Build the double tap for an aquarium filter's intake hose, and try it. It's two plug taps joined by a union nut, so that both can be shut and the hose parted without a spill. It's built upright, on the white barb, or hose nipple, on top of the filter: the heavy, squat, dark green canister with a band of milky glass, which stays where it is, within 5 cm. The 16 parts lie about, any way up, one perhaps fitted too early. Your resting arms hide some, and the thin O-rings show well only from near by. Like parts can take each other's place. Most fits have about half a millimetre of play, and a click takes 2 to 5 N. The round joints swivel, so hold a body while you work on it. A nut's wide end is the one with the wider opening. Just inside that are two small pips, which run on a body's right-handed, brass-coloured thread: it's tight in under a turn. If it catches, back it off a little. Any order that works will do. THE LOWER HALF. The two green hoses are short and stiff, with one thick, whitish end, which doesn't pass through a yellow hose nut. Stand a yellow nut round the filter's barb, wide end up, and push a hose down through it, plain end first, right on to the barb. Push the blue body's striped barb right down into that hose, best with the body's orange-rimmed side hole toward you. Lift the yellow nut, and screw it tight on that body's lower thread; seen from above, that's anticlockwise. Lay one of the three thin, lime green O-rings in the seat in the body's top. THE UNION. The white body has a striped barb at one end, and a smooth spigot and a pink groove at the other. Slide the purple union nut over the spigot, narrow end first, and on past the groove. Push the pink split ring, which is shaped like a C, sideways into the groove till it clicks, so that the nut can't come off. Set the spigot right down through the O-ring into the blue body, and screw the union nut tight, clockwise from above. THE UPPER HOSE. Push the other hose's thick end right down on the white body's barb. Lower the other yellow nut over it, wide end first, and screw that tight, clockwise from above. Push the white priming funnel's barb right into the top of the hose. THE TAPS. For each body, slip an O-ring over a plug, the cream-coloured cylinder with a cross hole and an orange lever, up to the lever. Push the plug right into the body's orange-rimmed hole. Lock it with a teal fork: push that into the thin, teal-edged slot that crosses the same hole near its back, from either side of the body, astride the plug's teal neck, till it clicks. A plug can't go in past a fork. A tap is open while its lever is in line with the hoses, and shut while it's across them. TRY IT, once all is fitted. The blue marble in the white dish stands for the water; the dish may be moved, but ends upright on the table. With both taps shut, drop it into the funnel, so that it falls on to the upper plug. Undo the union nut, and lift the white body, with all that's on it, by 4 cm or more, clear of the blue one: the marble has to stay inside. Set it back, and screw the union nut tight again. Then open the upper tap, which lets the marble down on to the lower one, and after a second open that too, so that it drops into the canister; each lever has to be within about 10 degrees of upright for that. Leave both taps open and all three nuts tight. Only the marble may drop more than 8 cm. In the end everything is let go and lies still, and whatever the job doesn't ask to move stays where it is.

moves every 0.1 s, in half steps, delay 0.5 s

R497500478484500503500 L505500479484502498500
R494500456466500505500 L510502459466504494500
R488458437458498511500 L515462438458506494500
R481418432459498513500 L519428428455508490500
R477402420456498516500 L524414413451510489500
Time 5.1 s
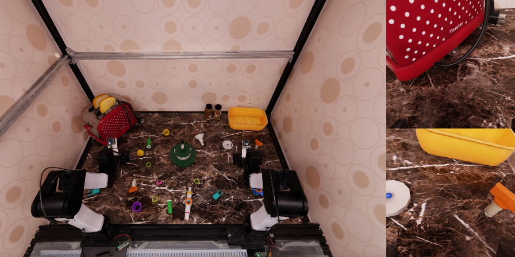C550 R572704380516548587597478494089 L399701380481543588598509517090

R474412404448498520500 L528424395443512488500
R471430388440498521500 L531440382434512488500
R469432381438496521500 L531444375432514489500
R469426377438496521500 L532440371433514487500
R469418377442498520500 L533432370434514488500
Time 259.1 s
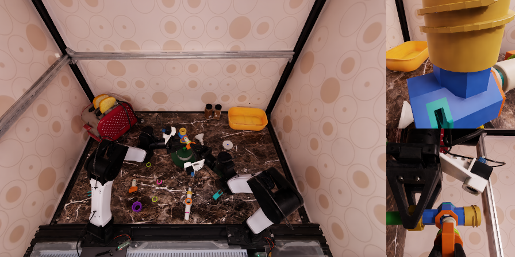C550 R498671368427499569501400499009 L492683382599503514514500401035

R513506486
R515506488 L501500503494496500490
R514508490 L501500504492496499490
R513510494 L501500504492496499490
R508512494 L501500503492496499490
R506512496 L501500503494498500490
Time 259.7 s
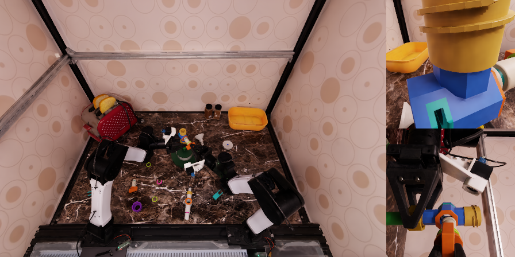C550 R498671367427499568501400499009 L492683382599503513513502401035

R505512498
R504512499
R504512499
R504510499
R506508500
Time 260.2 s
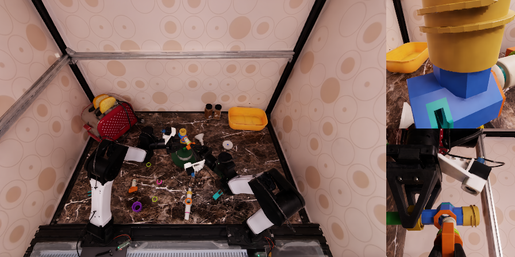C550 R498670367427499568501400499009 L492683382599503513513502401035

R506508500
R506508500
R504508499
R503508499
R503508497
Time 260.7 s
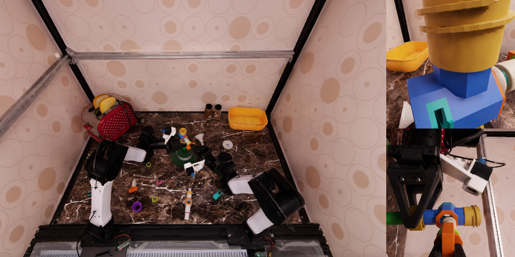C550 R498671367427499568501400499009 L492683382599503513513501401035

R501508496
R503506497
R501504498
hold
hold
R500500494
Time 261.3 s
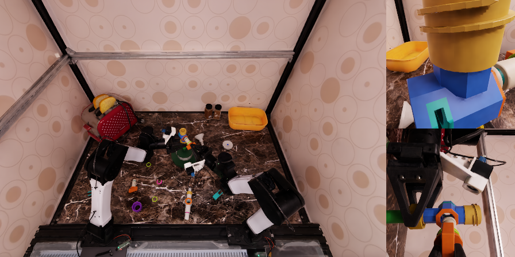C550 R498671367428499569501400500009 L492683382599503513513500401035

R500498487
R502496488
R500490494
R496484501
R493486502
R492486504
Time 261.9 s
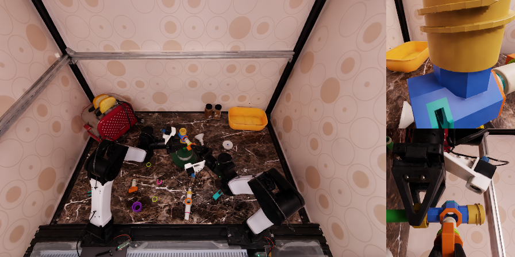C550 R499672367428501569500400501009 L492683382599503513513500401035

R490486505
R490486505
R490486505
R490486505
R490488505
R492488506
R495494502
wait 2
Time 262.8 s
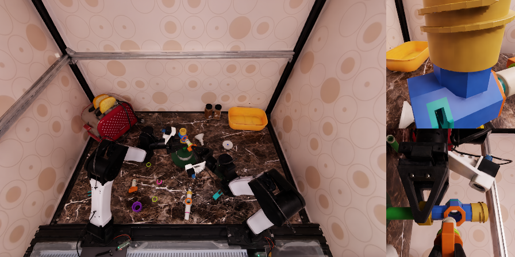C550 R499673366428501570500400501009 L492683382599503514514500401035

hold
hold
hold
R499502502
R496502505
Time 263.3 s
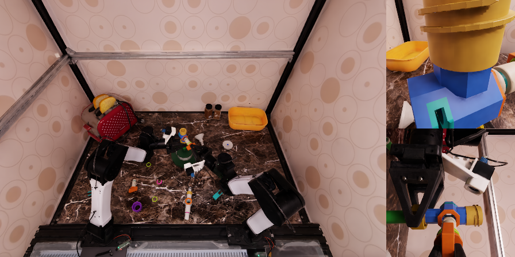C550 R498671367428500569500400500009 L492683382599503513513500401035

R495502507
R495498509
R495494509
R494494511
R493494508
R493494508
R493494508
R495494509
R494496506
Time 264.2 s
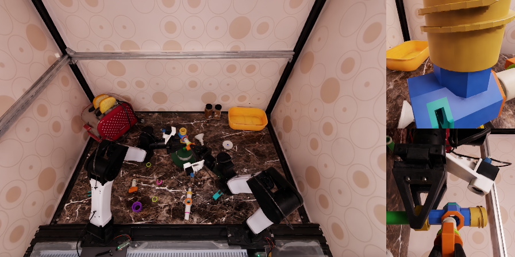C550 R498672368428501570500400501009 L492683382599504514514498401035

R494496506
R494496506
R494494506
R494494506
R494494506
R494494506
R494494506
R494494506
R497496503
R498496499
R501496496
R505496493
R506496489
R507496486
R510496482
R510496482
R512496485
R510498489
R507498492
R506498496
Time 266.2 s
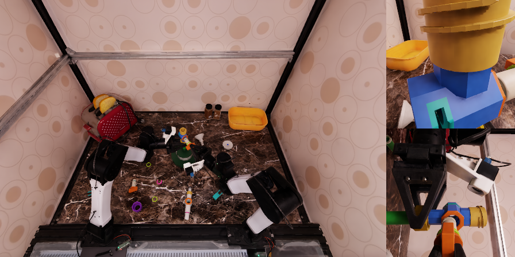C550 R498672368428501570500400501009 L492683382599504514514499401035

R503498497
R503496499
R503496499
R502496501
R502496501
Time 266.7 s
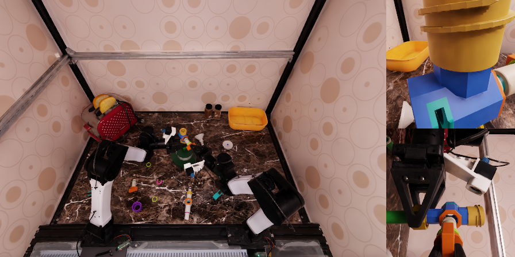C550 R498672367428501570500400501009 L492683382599504513513500401035

R502496501
R502496501
R502496501
R502496501
R502496501
R500496500
R500496500
R500496500
R500496500
R499496497
R499496497
hold
R504498495
R505498491
R506494489
R507492487
R505494491
R502502494
R501512498
R500512500
R499512502
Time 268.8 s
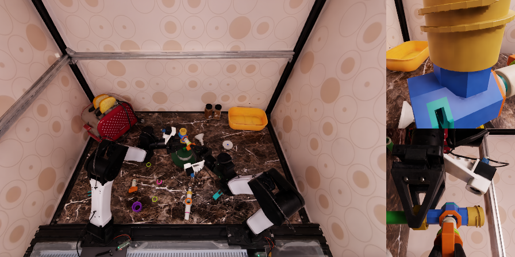C550 R498671367428500569500400500009 L492683382599504513513500401036

R497512501
R499512504
R499512504
R499512502
R497514501
R499514502
R499514502
R499510502
R500506500
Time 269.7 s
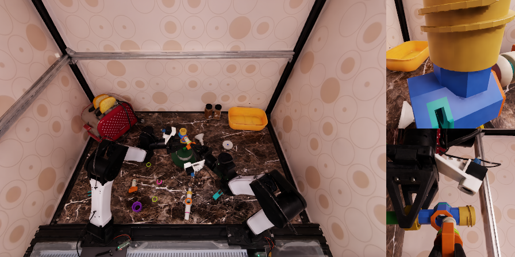C550 R498669367428498569501400498009 L492683382599504513513500401036

hold
hold
hold
R501500503
R499500504
R497500508
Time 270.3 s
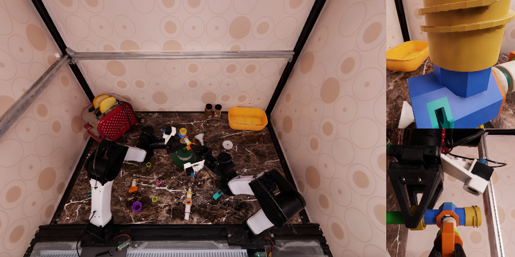C550 R498671367428500569500400500009 L492683382599504513513500401036

R495500509
R495498509
R493498508
R496496505
R499498504
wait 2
R497500503
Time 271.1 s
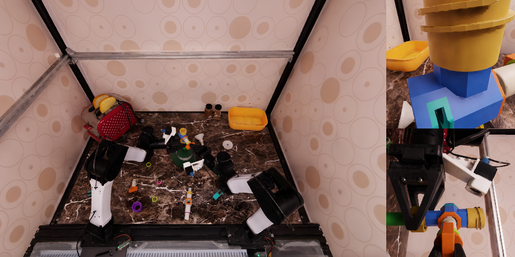C550 R497671368428501569500400501009 L492683382599504513513500401036

R496500505
R495500509501500498491
R494500511
R493500513
R491502514
R490502516
R492504518501500496491
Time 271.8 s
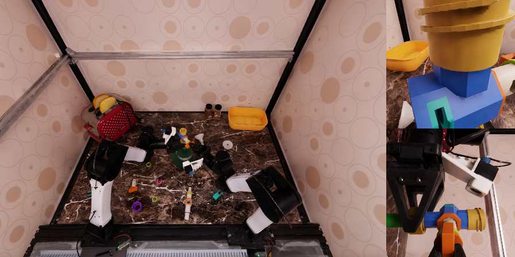C550 R497671369428501569500400501009 L492683382599504513513500401036

R492502518
R492504518
R490502518
R492502518
R497500514501502496491 L503500492501504498490
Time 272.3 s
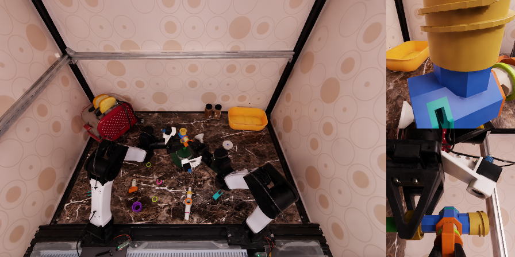C550 R495671372428501569500400501009 L492683382599504513513500401036

R502500511503504497491 L504500489503506499490
R504500508503504497491 L505500487503506499490
R504498508503504497491 L506500483503508499490
R506498508503504497491 L509500480503510499490
R505496510503506497491 L510500478503512499490
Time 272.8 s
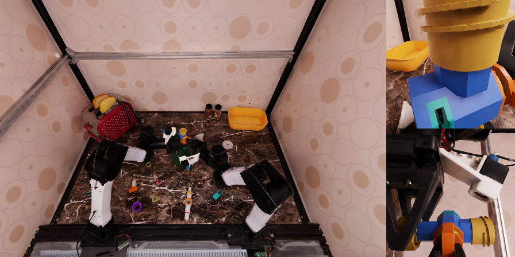C550 R493671376428501569500400501009 L492683382599504513513500401036

R505496510505506498491 L512500477503512499490
R505496510505506498491 L512500477503512499490
R505496510505506498491 L512500477503512499490
R505496510505506498491 L512500477503512499490
R505496510503506497491 L512500477503512499490
